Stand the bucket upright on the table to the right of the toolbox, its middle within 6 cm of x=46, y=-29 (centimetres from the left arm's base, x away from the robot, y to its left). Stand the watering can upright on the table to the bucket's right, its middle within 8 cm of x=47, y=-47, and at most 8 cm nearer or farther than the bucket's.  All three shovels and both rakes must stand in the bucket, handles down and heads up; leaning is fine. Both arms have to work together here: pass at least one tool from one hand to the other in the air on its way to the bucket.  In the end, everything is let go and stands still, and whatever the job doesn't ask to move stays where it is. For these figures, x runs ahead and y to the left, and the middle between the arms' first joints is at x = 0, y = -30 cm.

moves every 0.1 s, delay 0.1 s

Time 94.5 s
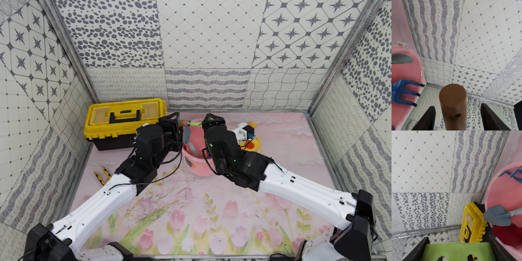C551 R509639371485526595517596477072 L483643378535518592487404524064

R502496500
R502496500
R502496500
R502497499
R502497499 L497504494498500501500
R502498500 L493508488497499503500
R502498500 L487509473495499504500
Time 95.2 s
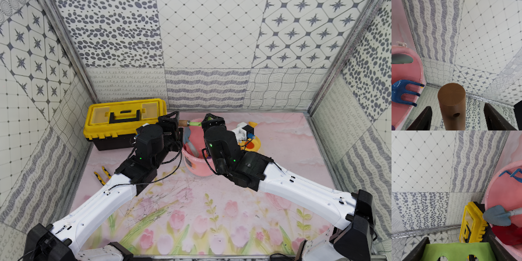C551 R509639371484526595517596477072 L483643377535518592486404524067

R502497500 L483513461493499505500
R502501500500498489490 L486501464493500505500
R502504501499495477490 L490487474493500504500
R502504505499491464490 L496476489497500502500
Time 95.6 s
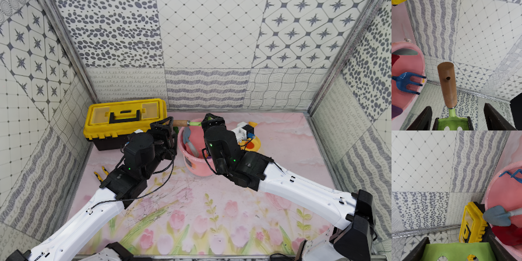C551 R509638371484526595522595478072 L479637366535519592487404524067

R502506509498489455490 L500466498501500500500
R500509512497488451490 L501481501
R498512512496488450490 L502497502
R498512511495487450490 L503511503496500503500
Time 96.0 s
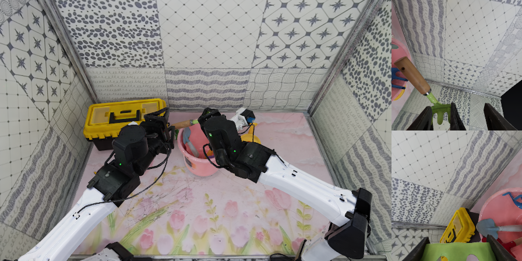C551 R510634374488530595557580482072 L478625365536513592485403520067

R499511511495487450490 L503514503495500503500
R499510511495487451490 L503512503496500503500
R499510511495487451490 L502510503497499502500
R499512511494487452490 L502507502
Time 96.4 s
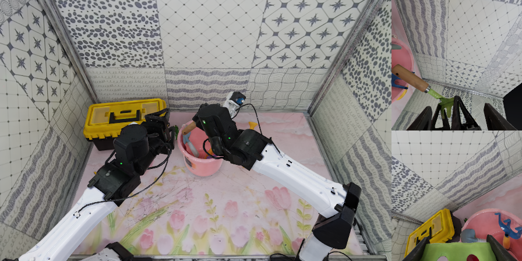C551 R509631378491535593586550489072 L479628365536517592487404523067

R501513511494487453490 L501503501
R502512510494488458490
R503511510495489462490
R501509508496493475490
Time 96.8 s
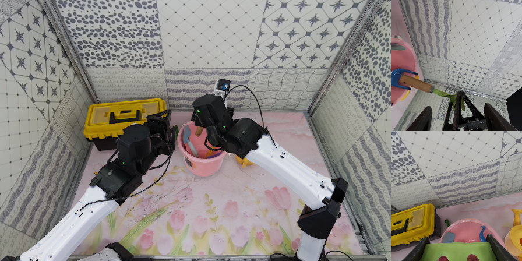C551 R509629382495539592599516498072 L479629365535518592487404524067

R499508507497496485490
R497510505497498492490
R497511504497499494490
R498513503497499495490
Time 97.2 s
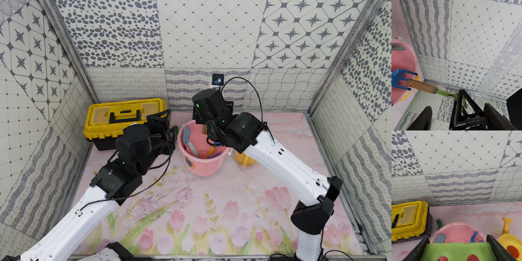C551 R509628384496539592600507501072 L479629365535518592487404523067

R498514502497499495490
R498514502497499496490
R498514502497500496490
R498513502497500496490
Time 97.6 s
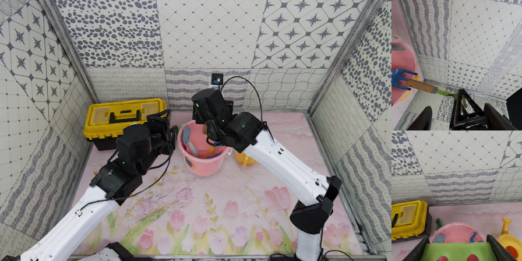C551 R509628384496539592600506502072 L479629365535518592487404523067

R498512502498500497490
R499507501
hold
hold
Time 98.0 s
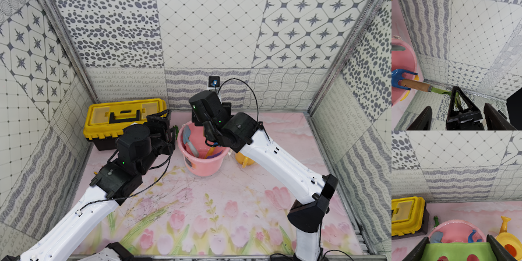C551 R509632384498542591600502502072 L479629365535518592487404523067

R501497500
R501497500
R501497500
R501496499
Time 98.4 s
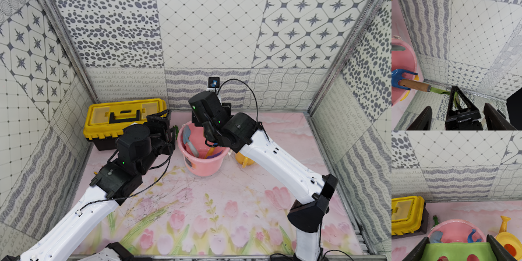C551 R509632384498542591600502501072 L479629365535518592487404523067

R501495499
R501494499
R501494499
R502495499
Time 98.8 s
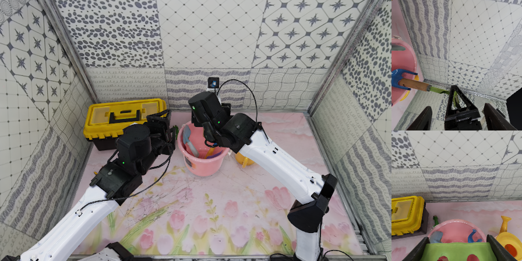C551 R508632385498542591600502501072 L479629365535518592487404523067

R502495498
R502496498
R502496498
R501498499
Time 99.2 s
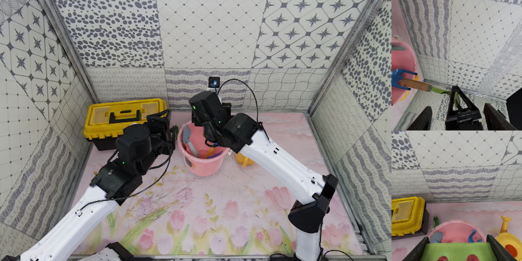C551 R509631384497541591600503501072 L479629365535518592487404523067

hold
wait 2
R497509504499501501490 L493504488498500501500
R494516508499502503490 L486509477496499502500
R491534513497503503490 L482505467498500501500
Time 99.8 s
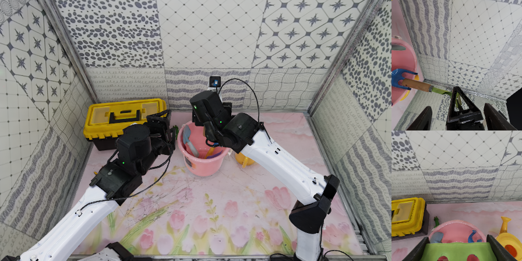C551 R509632384497541591600504501072 L478628363535518592487404524067

R489551517495504502490 L480502463500500500500
R488565519492504500490 L486508476
R485573520490504498490 L493514489497499503500
R485575519488502497490 L498519499495499504500
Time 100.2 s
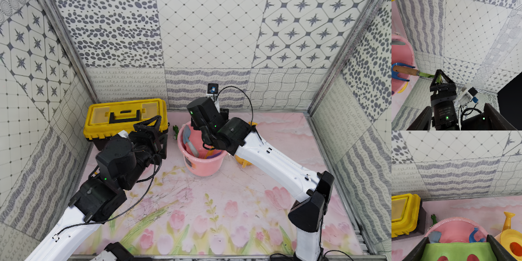C551 R508645388502545589600503497072 L473622353536511593483403518067

R486575517486501496490 L501521501495500504500
R490568515485500496490 L500519501496500504500
R492561513484500495490 L500518501496500503500
R492554513485500496490 L500514501497500503500
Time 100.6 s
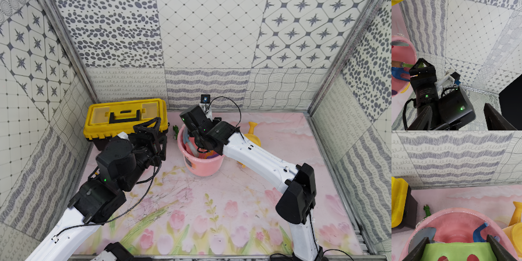C551 R505664393505556583600497496072 L473626354536516592486403522067

R492548514486500497490 L500508501
R493543513489500499490 L500503500
R493540514491500499490
R496537508493500499490
